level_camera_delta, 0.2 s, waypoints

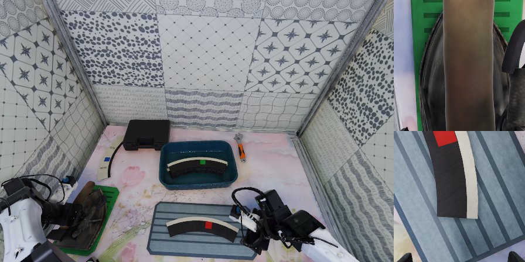R 194 729 211, -35 92 18, 46 0 89, 79. L -435 702 258, 1 95 32, 99 3 -11, 78. Camera 820, 2 72 69, 100 -2 0

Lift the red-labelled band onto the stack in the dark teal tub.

L506508486491499497501
